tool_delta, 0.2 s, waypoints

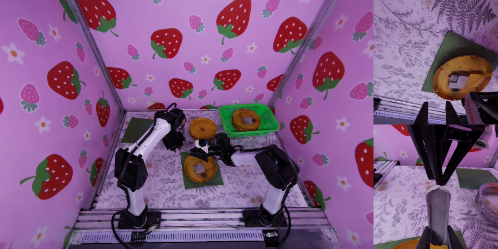R 25 740 417, -98 20 3, 2 -6 100, 19. L -53 705 418, 14 99 -4, 87 -10 49, 20. Camera 874, 0 77 64, 100 0 0

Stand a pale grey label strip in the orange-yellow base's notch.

R497499500499500436494 L500500500500500500499
